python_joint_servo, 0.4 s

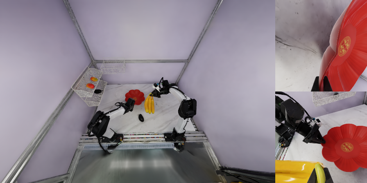R joints 9 107 94 -61 -69 -58, 353 -81 233, -7 94 -34, 97 -3 -26, 9. L joints -35 84 45 -12 -12 -103, 323 120 75, 61 -18 -77, 73 -24 63, 3. Camera -135 64 872, 64 -1 -77, -2 -100 0
right.servo_j([0.153, 1.875, 1.635, -1.070, -1.210, -1.019])
right.gripper.move(0.009)
left.servo_j([-0.611, 1.474, 0.786, -0.216, -0.213, -1.793])
left.gripper.move(0.003)

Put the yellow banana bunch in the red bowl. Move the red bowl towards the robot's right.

right.gripper.move(0.000)
left.servo_j([-0.669, 1.525, 0.773, -0.154, -0.127, -1.700])
left.gripper.move(0.000)
